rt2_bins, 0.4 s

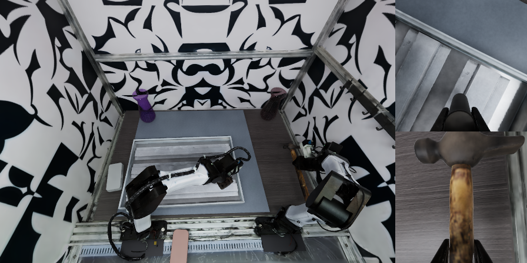R 270 -463 83, 44 5 -90, -9 -99 -10, 25. L 203 -79 80, 22 -39 -89, -88 -47 -1, 23. Camera -101 72 880, 60 -2 -80, -3 -100 0

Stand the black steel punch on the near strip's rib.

0 128 128 128 128 128 128 255 117 128 108 127 128 119 228
